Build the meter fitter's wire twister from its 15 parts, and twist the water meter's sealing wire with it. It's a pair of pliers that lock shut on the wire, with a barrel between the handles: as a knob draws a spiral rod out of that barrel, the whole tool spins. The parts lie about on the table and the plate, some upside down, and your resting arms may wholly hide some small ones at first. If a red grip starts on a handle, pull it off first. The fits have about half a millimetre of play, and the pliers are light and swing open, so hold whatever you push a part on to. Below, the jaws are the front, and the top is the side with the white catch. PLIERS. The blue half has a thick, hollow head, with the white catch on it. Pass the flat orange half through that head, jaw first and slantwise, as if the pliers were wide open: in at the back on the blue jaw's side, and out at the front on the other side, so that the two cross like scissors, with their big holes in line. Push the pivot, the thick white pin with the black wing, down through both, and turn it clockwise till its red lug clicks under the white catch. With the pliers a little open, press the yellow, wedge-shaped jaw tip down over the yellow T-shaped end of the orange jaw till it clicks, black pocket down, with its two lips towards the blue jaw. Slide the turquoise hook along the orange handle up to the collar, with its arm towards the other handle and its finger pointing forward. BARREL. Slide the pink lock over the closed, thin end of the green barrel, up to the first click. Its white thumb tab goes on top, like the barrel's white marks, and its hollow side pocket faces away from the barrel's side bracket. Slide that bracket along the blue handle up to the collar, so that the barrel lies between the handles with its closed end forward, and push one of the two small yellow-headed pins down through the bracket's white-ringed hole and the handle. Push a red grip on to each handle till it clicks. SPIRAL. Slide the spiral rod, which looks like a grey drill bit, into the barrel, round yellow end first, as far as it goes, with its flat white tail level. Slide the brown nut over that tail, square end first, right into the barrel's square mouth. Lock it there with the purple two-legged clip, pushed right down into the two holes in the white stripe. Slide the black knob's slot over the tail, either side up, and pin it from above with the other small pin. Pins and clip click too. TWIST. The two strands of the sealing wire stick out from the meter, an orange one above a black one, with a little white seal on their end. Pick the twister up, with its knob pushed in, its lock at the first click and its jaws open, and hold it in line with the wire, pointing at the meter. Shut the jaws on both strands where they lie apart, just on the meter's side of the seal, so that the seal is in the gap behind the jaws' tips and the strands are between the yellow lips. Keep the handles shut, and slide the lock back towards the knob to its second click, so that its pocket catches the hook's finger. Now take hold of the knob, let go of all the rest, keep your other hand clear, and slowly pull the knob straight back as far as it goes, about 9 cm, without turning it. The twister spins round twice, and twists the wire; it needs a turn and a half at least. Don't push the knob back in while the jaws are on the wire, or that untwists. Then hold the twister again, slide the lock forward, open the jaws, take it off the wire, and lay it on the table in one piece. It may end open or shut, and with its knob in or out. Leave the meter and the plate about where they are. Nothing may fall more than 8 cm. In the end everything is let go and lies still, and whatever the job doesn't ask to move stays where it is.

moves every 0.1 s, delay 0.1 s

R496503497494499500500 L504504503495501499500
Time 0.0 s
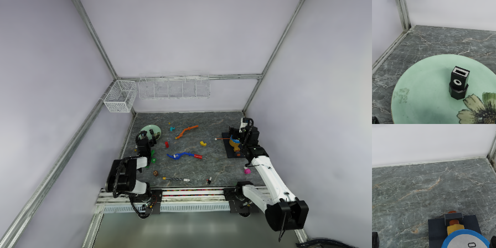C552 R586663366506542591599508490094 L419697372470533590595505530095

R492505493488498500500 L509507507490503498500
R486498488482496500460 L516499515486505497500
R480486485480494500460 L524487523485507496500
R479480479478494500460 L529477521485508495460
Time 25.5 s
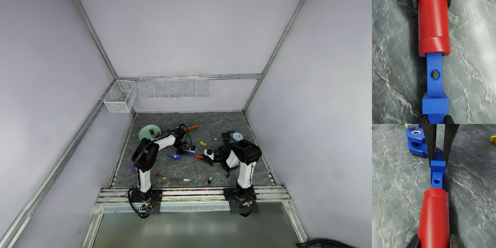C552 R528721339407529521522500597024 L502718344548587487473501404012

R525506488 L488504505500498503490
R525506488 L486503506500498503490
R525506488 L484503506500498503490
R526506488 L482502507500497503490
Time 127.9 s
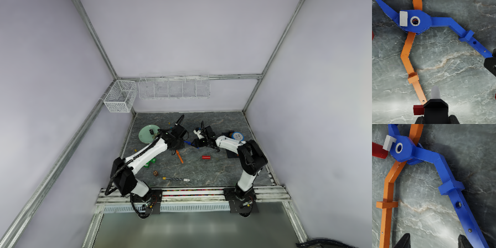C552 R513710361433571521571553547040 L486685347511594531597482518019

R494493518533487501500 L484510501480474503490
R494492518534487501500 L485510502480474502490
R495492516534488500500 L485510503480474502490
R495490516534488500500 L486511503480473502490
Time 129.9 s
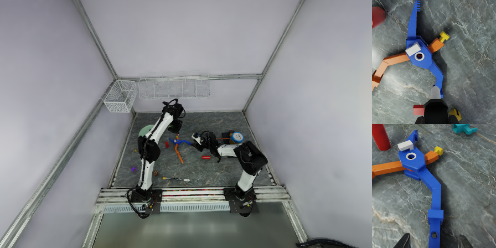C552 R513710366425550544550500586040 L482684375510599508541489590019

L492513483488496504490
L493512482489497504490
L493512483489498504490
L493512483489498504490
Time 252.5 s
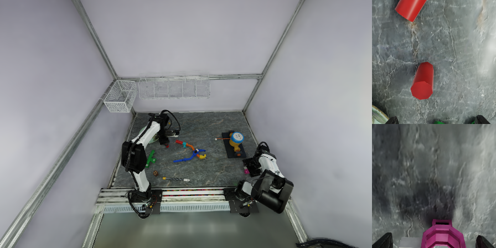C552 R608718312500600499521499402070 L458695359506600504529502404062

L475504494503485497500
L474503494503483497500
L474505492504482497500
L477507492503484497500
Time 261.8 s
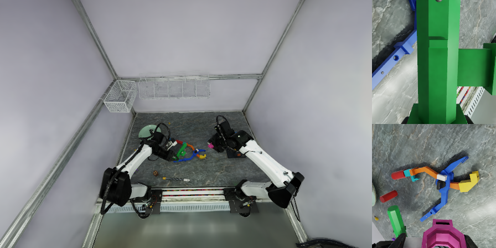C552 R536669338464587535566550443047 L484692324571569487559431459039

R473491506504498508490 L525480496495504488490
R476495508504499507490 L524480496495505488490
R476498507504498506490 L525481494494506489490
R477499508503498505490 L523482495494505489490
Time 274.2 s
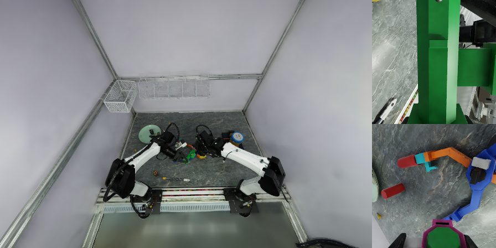C552 R514686342460583538563556446047 L498686318579553469543417466039

hold
hold
hold
hold
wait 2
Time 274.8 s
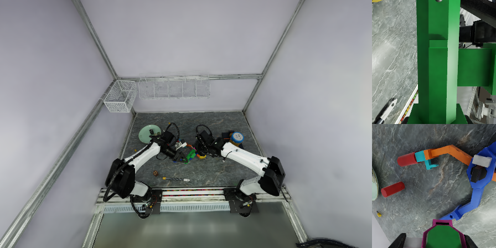C552 R514686341459583537564555446047 L498686318579553469543417465039

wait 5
R496499497498499502490 L501499502502501499490
R491499492495497504490 L503498505504500498490
R488499488495497504490 L503497507504500498490
R487500486496497504490 L504497508504500498490
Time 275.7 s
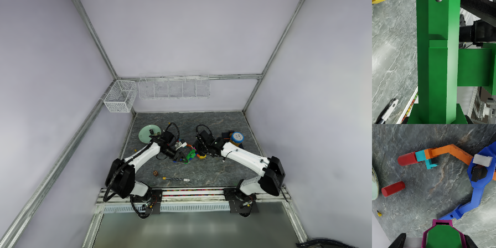C552 R514686341459583537564555446047 L498686318579553469542417464039

R490500490498499502490 L502498504502500499490
R493500493499500501490 L501499501500500500490
R494500495
R495500496500501501490 L500499500
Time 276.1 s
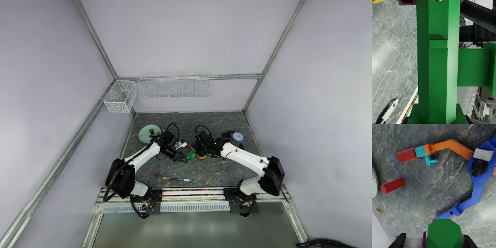C552 R513686340459584536564555446047 L498686318579553469542417464039

R495500497 L500500500499500501490
R494500495
R493499495
R493499495
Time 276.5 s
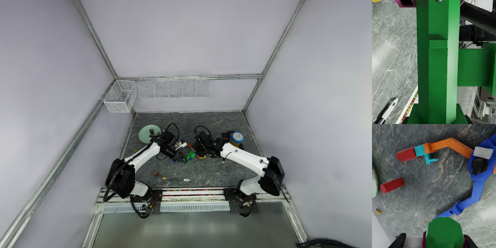C552 R512686339459584536564555446047 L498686318578554469542417464039

R493499495 L500501501
R495500497
R498502499500500500490
R497502499
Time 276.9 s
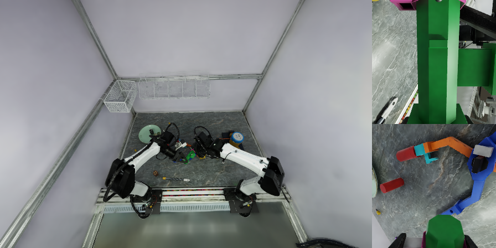C552 R512686339460584537564555446047 L497686318578554469542417464039

R497502499
R497501498
R497501498
R497501498
R497501498
R497501498
R497501498
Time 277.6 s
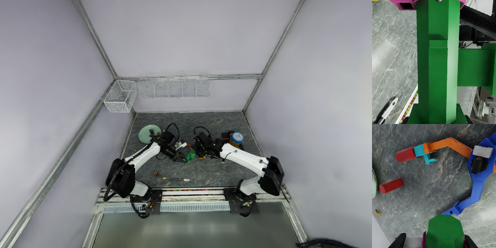C552 R512686339460584537564555446047 L498686318578554469543417464039

R498500498
R498500498
R498500498
R498500499
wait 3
R496497497501499503490 L501500501
R494495495502498504490
R492494494502498505490 L501499501
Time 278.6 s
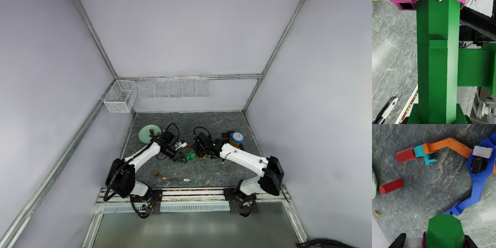C552 R511686338460583537564555446047 L498686318578554469543417465039

R494494495502499504490
R498494498501501503490
R501494500501502503490 L500499498
R503494501501502502490 L500499498
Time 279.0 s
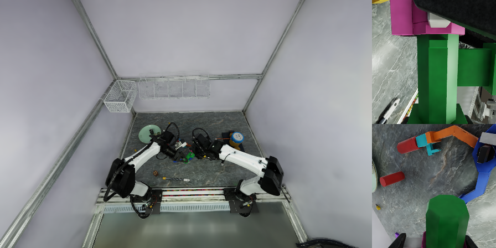C552 R509686336457583536564556447047 L498686319578555470544417464039

R505496503 L500499498
R507499506502502500490 L500499497
R508500506502502499490 L500499497
R508500506 L500499497
R508500506 L500499497
R508500506 L500499497
R508500506 L500499497
R506499504 L500499498
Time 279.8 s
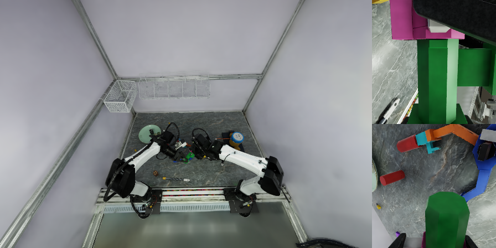C552 R509687336457583536563556447047 L498686319578555470544417465039

R505499504 L500499498
R505499503 L500499498
R505500503 L500499498
R505500503 L500500498
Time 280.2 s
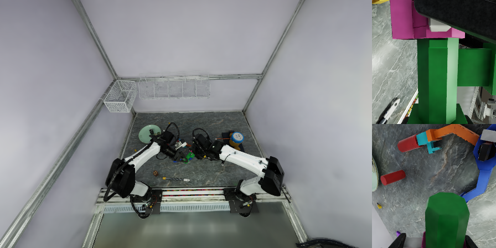C552 R509686336456582536563557448047 L498686319578555470544418464039

R504500503 L500500498
R504501502 L500500497
R504501502 L500500497
R504501502 L500500497
R504501502 L500500497
R503501502 L500500497
R503501502 L500500497
R503501502 L499500497
R503501502 L499500497
R503501501 L499500497
R503501502 L500500497
R503501501 L500500497
R503501501 L500500498
R503501501 L499500498
R503501501 L500500498
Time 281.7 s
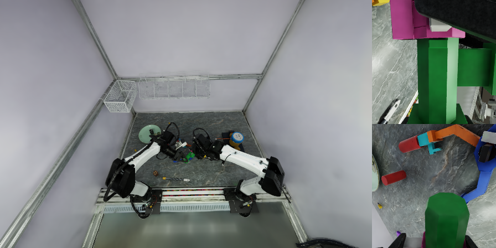C552 R509686336456582537564557448047 L498686319579554470543417464039

R502501501 L500500498
R502501501 L500500498
R502501501
R502501501
R502501501
R502500501
R502501501
R502501501
R502501501
R502501501
R502501501
R502501501
R502501501
R500498501501500498490 L499500498499500500490
R499496501503500497490 L498501497498500501490
R499495502503500497490 L498501496
R500495504503501498490 L498501496497500501490
R500495504503501498490 L498501497
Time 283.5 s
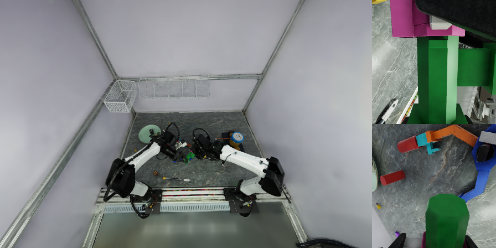C552 R511687337459583538564556447047 L498686317579553468542416466039

R494494502 L498501501
R494494503 L499501502
R495494503501499502490 L499500504502499501490
R496496502501499501490 L500500504
R497499501500498501490 L500500505503499501490
R496499501 L500500505
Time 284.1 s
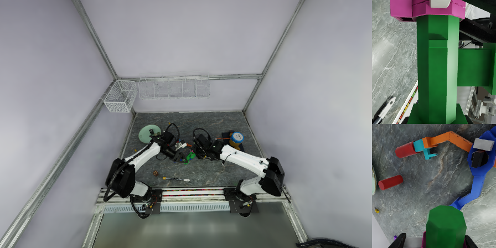C552 R511687337460583538564555447047 L498686317579553468542416466039

R496499501 L500500505
R495499500 L500500505
R495499499 L500500505
R494499499 L500500505
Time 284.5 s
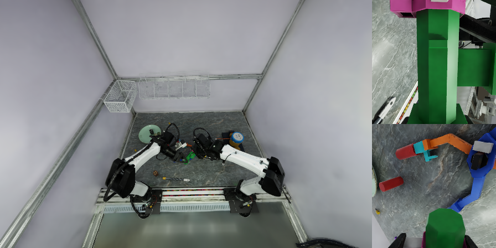C552 R511687337460583538564555446047 L498686317579553468542416466039

R494499499 L500500504
R494499499 L500500504
R495499499 L500500504
R495499499 L500500504
R495499499 L500500504
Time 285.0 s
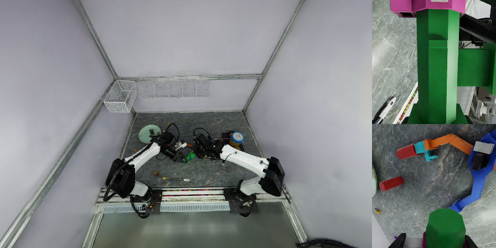C552 R511686337459583538564556447047 L498686317579553468542416466039

R495499498 L500500503
R496499498 L500500503
R496499498 L500500503
R496499498 L500500503
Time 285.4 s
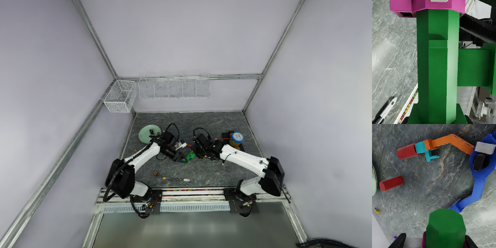C552 R511686338460583538565556448047 L497686318578553469543417465039

R496499498 L500500502
R497499498 L501500502
R497499498 L501500502
R497498498 L501500502
R497499498
R497499498
R497499498
R498499498
R498499498
R498499498
R499500499
R501500500500500500490
hold
